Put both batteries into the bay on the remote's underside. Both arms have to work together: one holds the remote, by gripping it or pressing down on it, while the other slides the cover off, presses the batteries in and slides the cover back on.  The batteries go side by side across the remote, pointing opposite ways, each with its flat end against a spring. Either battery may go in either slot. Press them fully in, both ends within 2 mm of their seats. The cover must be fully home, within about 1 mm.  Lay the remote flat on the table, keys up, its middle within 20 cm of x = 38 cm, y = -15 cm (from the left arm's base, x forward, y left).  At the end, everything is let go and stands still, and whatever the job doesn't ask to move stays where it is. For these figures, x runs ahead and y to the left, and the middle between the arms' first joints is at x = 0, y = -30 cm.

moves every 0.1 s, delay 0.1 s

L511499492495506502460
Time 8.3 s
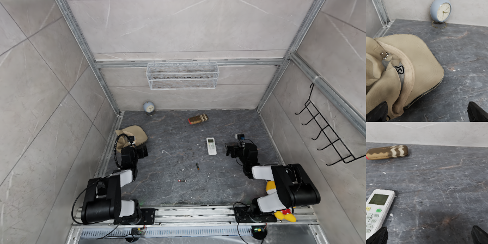C551 R576705373484543589599501517096 L424702367489544589599498513096

L522498485490512505460
L531496479486518508460
L536495478485521510478
L536499477483522511487
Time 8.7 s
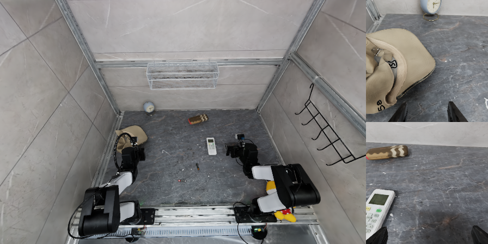C551 R576705373484543589599501517096 L430701363496551586600502503043

L535504475482522511500
L534506473481523512500
L533506472482523512500
L533504472483523513500
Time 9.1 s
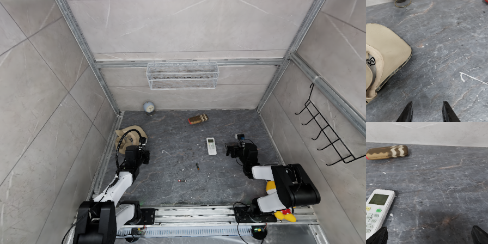C551 R576705373484543589599501517096 L441701356509564576598509481036

L532503472485523513500
L531502472485523513500
L529502473486523513500
L528502474487523513500
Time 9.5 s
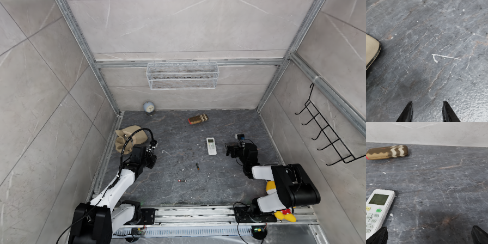C551 R576705373484543589599501517096 L453702349519577562589514456036

L527504474487523514500
L526507473487523514500
L525507473487522515500
L523507474488522515500
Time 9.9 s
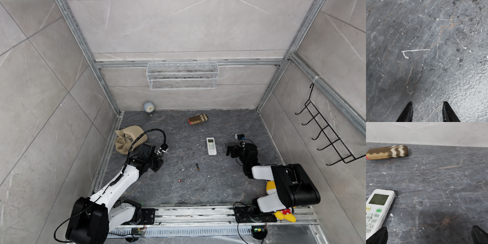C551 R576705373484543589599501517096 L464703342524585546574515434036

L523506475489522515500
L522507475489522515500
L522507475490523515500
L521508476490523515500
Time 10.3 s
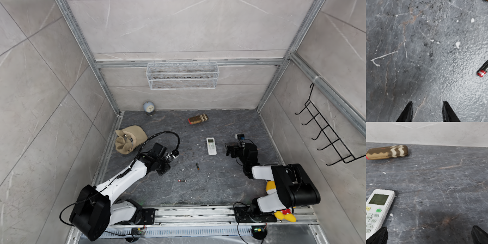C551 R576705373484543589599501517096 L474705335523593530554514417036

L521508476490523515500
L521508476490523516500
L521508475491523516500
L518508476491522515500
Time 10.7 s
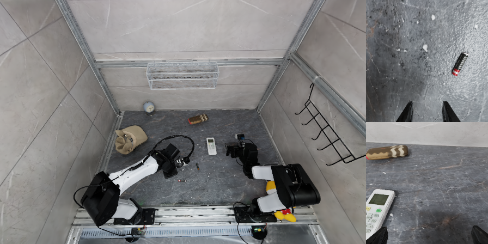C551 R576705373484543589599501517096 L484708328517597516530510405036

L513508479492519514500
L508506482493516513500
L502503488496511510500
L500502489496510509500
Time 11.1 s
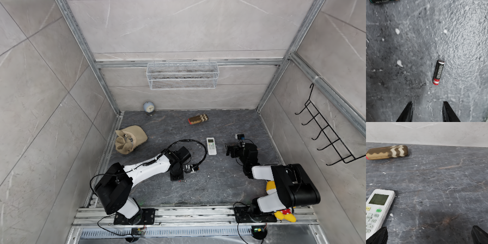C551 R576705373484543589599501517096 L491711323510599506512505401036

L499502490497509508500
L501503490496509508500
L501503490496509508500
L500503491496508508500
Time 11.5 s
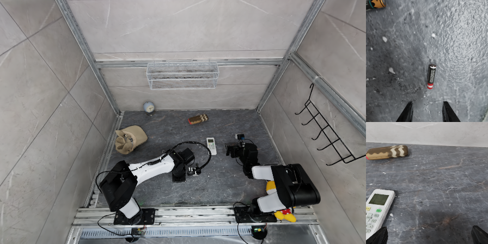C551 R576705373484543589599501517096 L493712321507600503504503400036

L500502491497508508500
L500502490497508508500
L498501492497507507500
L495501494498505506500
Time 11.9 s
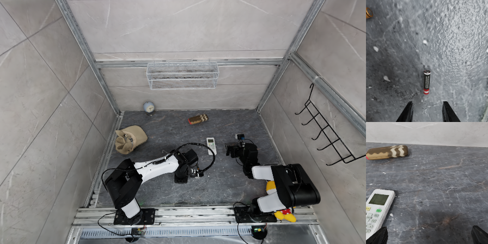C551 R576705373484543589599501517096 L496713320504600501498501400036

L493500495498504506500
L493500495498503505500
L493500495498503505500
L493500495498502505500
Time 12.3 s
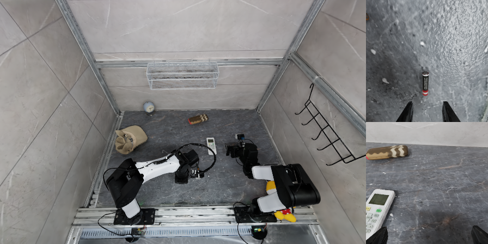C551 R576705373484543589599501517096 L496713319503600500496500400036

L494500496499502505500
L496500497499501503500
L497500499
hold
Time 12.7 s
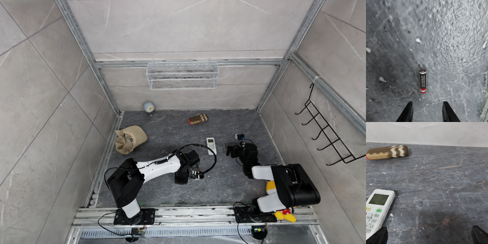C551 R576705373484543589599501517096 L495713318500600499494499400036

hold
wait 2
L500509504
L500517506500498500500
L499522506
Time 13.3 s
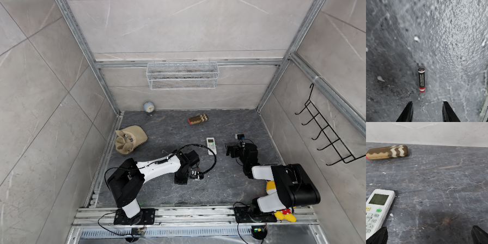C551 R576705373484543589599501517096 L495713318499600499494499400036

L498521505
L497519503
L498516502
L498516501
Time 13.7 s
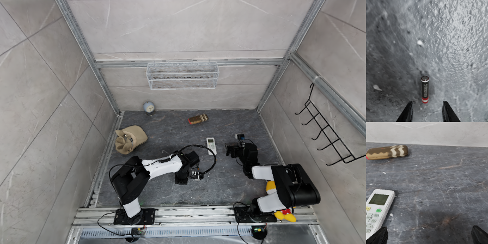C551 R576705373484543589599501517096 L495718320498600498494498400036

L498515500
L497515500
L497514500
L497515500
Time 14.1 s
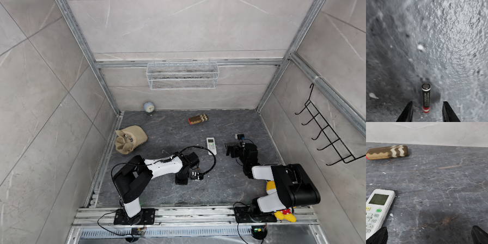C551 R576705373484543589599501517096 L495721320499600499494499400036

L497512500
L497509499
L496506499
L496505499
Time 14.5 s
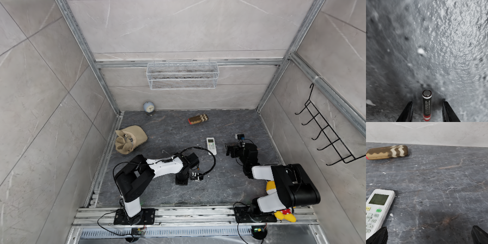C551 R576705373484543589599501517096 L495723320499600499494499400036

L496505498
L495505498
L496504498
L498502500
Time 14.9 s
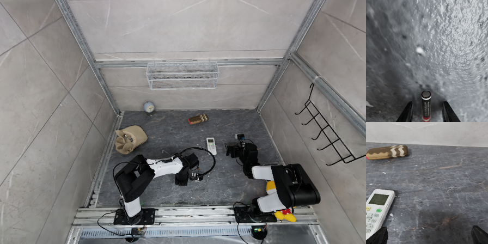C551 R576705373484543589599501517096 L495724320498600499495499400036

hold
hold
hold
L500500500500500500464
L500500500500500500464
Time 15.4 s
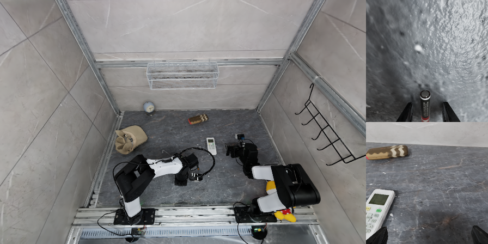C551 R576705373484543589599501517096 L494725320498600499495498400025

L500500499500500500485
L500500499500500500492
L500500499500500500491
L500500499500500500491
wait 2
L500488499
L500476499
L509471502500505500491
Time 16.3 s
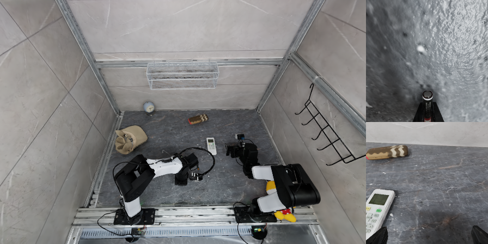C551 R576705373484543589599501517096 L494725320498600498495498400009

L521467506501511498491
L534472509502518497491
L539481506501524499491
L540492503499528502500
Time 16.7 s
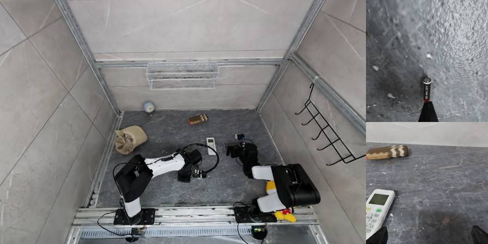C551 R576705373484543589599501517096 L501716323501600500485501401000

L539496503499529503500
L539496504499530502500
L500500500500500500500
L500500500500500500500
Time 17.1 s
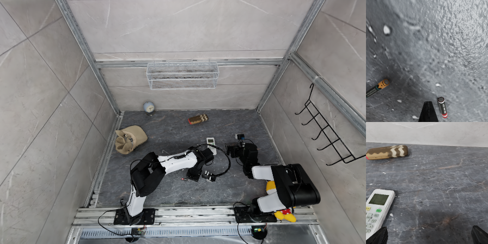C551 R576705373484543589599501517096 L514717325500600500461500408000

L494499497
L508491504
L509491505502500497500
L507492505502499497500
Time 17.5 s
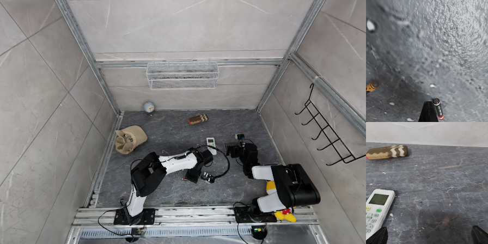C551 R576705373484543589599501517096 L511718323497600498462497408000

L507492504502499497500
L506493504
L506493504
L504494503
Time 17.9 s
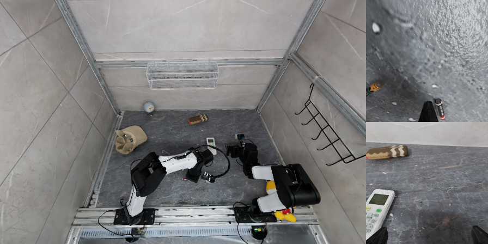C551 R576705373484543589599501517096 L512718324498600499462498408000

L502495502
L500497500
L500498500
L500498500
L488498500500492499536
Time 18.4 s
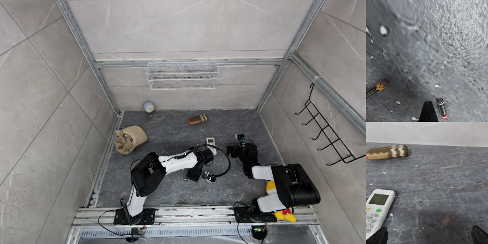C551 R576705373484543589599501517096 L513717324499600499462499407000

L477499500501485499536
L476500498501485499524
L476502499501484499500
L481505500501485499500
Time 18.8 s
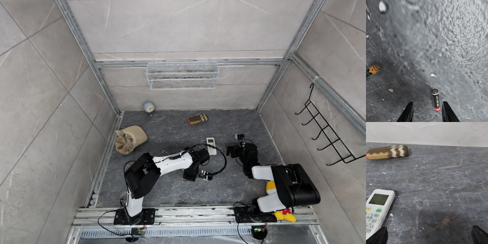C551 R576705373484543589599501517096 L507716324500600500473500404035

L481508499501486500500
L486506500501489500500
L492509500501494500500
L496511500500497500500
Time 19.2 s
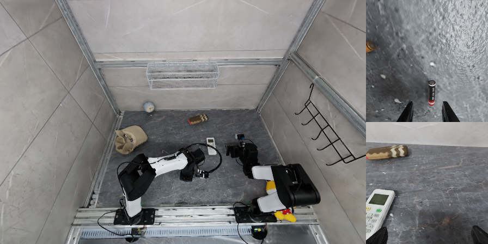C551 R576705373484543589599501517096 L503717324500600501485501401035

L496513500
L496514500
L496516499
L496517498
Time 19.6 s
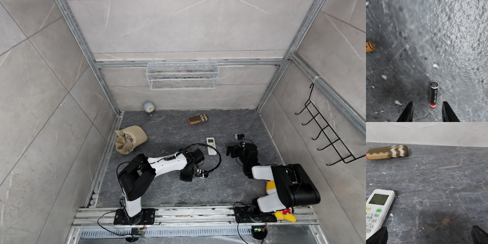C551 R576705373484543589599501517096 L503718324502600502487502401035

L495517497
L495515497
L495514497
L495513497498500502500
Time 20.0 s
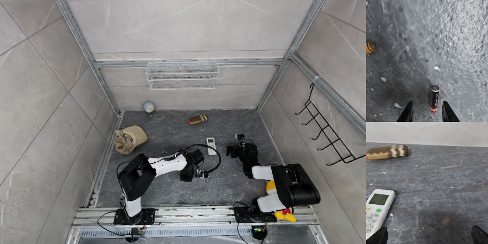C551 R576705373484543589599501517096 L503719325503600503487503401035

L495513497498500503500
L494513496498500503500
L495512497498500503500
L496508498
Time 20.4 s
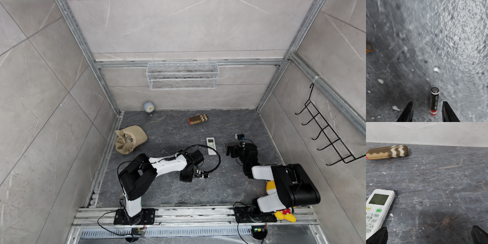C551 R576705373484543589599501517096 L502721324502600502487502401035

L498504499
hold
hold
hold
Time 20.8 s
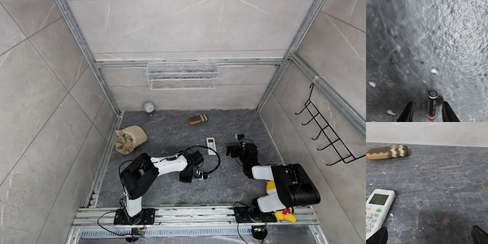C551 R576705373484543589599501517096 L502722324500600501487501401035

hold
L500502500
L500505500
L500506500
L500507500
L500505500
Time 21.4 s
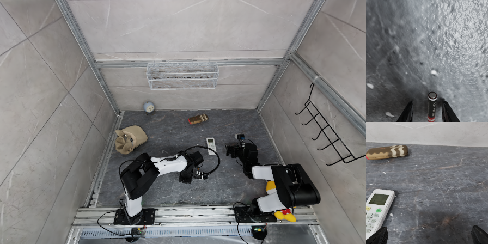C551 R576705373484543589599501517096 L501723324501600501487501401035

L501503501
hold
hold
L500501501500500500464
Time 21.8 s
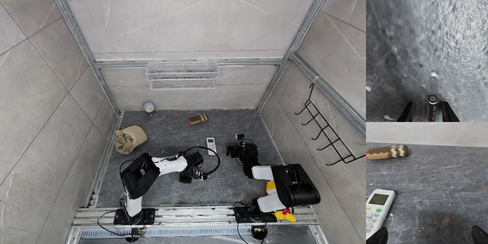C551 R576705373484543589599501517096 L501724324500600501487501401035

L500500500500500500464
L500500500500500500485
L500500500500500500492
L500500500500500500492
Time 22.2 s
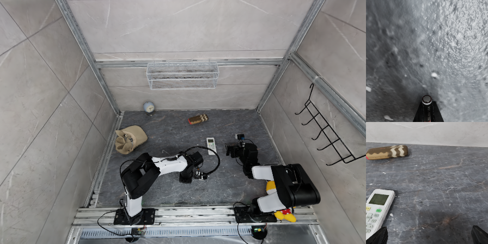C551 R576705373484543589599501517096 L501724324501600501487501401009

L500500500500500500492
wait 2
L500488500
L500476500
L506468501500503500492
L513462503501506499492
L525466505501514498492
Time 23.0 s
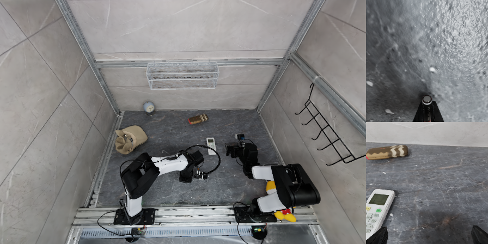C551 R576705373484543589599501517096 L502721324499600500487500401009

L532474504501521498492
L537484501500528500492
L538494498499531502492
L538497498499531502492
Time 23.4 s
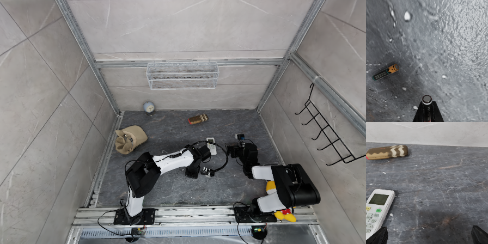C551 R576705373484543589599501517096 L512714328502600502471503404009

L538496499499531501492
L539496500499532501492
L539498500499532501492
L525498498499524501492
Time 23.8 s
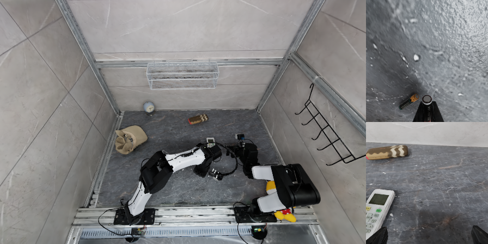C551 R576705373484543589599501517096 L526715330502600502446503416009

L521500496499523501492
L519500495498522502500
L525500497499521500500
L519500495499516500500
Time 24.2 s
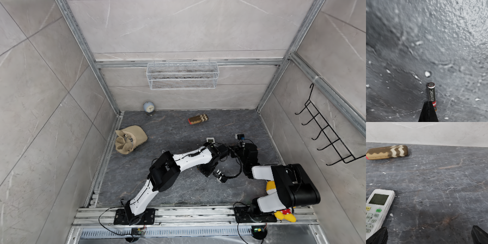C551 R576705373484543589599501517096 L534716332502600502430502429000

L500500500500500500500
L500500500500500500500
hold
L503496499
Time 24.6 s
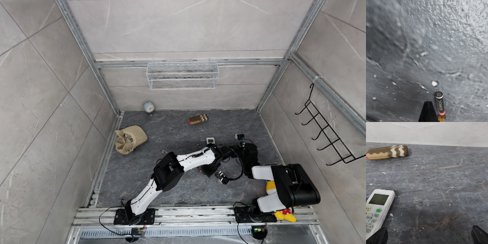C551 R576705373484543589599501517096 L536718331501600501426501433000

L503496499
L494497501500495500530
L486499503499489500530
L486498502499490500520
L485494504499488500500
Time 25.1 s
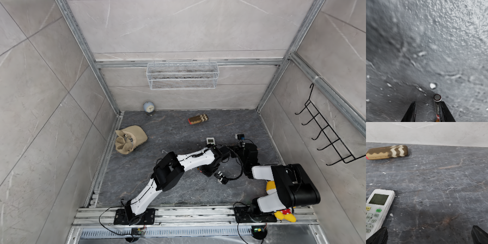C551 R576705373484543589599501517096 L533721331499600500429499429028

L490487506501488498500
L491485504501488497500
L494487502501492497500
L499488502502495496500
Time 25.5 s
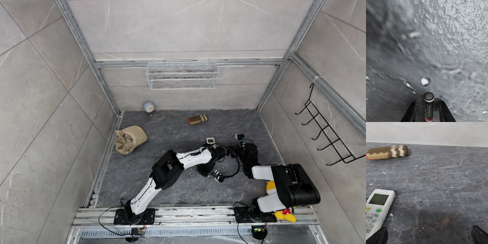C551 R576705373484543589599501517096 L528724333495600498438496422028

L502490502502498495500
L503490501502499496500
L503492501502499496500
L502495501501499497500
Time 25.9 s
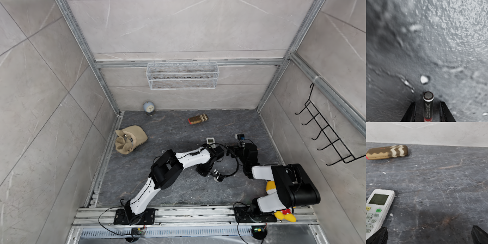C551 R576705373484543589599501517096 L527725333496600499440497420028

L501497500501499497500
L501497500
L501497500
L501496500
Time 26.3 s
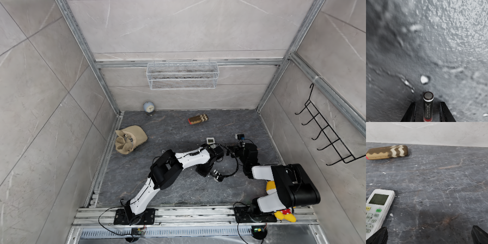C551 R576705373484543589599501517096 L527725333497600499440498420028

L501496500
L501496500
L501496500
L501497500
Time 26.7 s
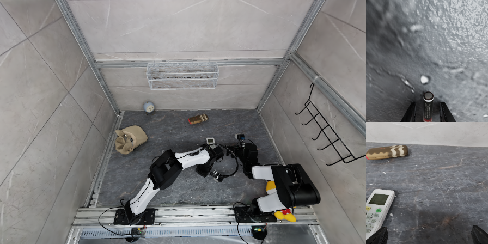C551 R576705373484543589599501517096 L527725333498600500440499420028

L501496500
L501497500
L501497500
L501497500
L501497500
L501497499
L501497499
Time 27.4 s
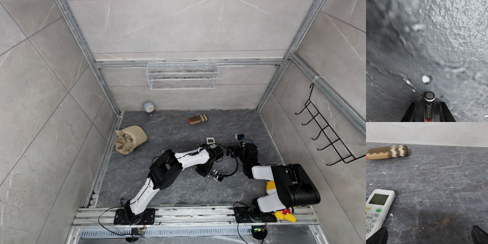C551 R576705373484543589599501517096 L528725333499600500440499420028

L501497499
L501497499500501500471
L501497499500501500471
L501497500500500500488
L501498500500500500492
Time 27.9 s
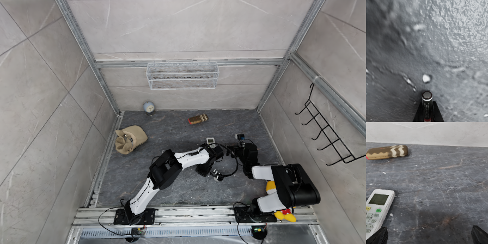C551 R576705373484543589599501517096 L528724333499600500440499420009

L501498500500500500492
L501498500500500500492
L501498501
L501499501
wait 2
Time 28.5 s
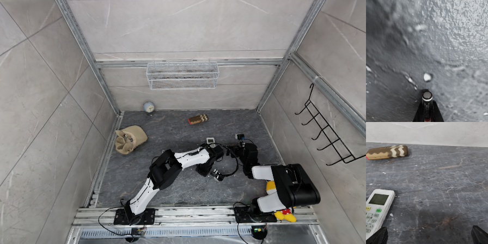C551 R576705373484543589599501517096 L528724333499600500440499420009

hold
L505498496
L510496493
L514497491
L514501487
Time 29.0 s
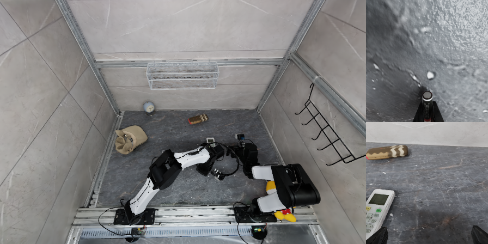C551 R576705373484543589599501517096 L530722334500600501441501419009

L511507485
L507512487498500503492
L504515490498500503492
L503519491498500504492
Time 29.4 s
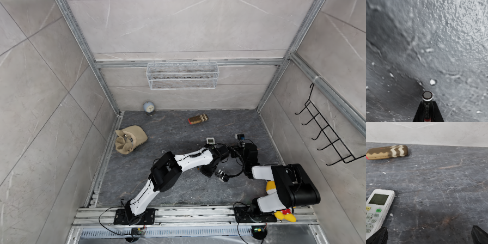C551 R576705373484543589599501517096 L534718331503600502441503420009

L503521491498500504492
L505522490498500504492
L503522492498500504492
L502521494498500504492
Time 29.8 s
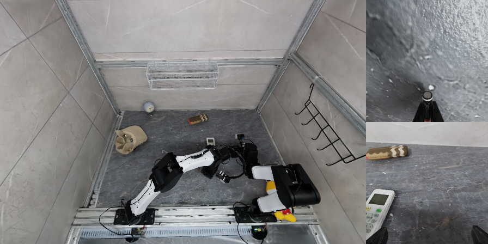C551 R576705373484543589599501517096 L535719329502600502441503419009

L500519495498500503492
L500518496498501503492
L500518496498501503491
L499518495498501504491
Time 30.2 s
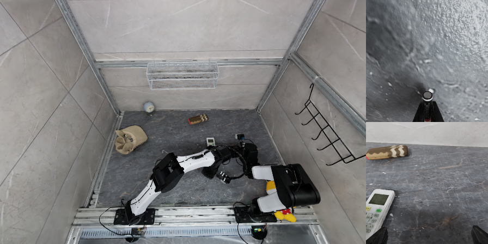C551 R576705373484543589599501517096 L536720329502600502441502419009

L499516495498501503491
L500509497
L501502499
hold
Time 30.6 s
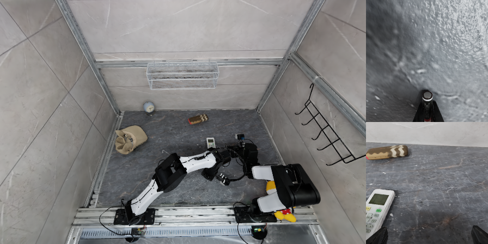C551 R576705373484543589599501517096 L535724328499600500441499420009

hold
L500500500500500500521
L500500500500500500521
L500500500500500500517
hold
